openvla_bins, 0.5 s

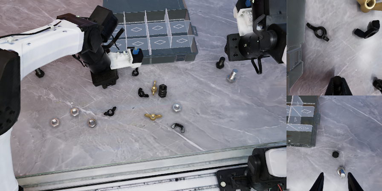R 251 -129 727, -8 -10 99, 99 -12 6, 40. L -93 -45 788, 22 40 89, 25 86 -45, 16. Camera 706, 0 -49 -87

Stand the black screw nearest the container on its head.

128 128 128 128 128 128 108 124 130 121 145 174 88 31
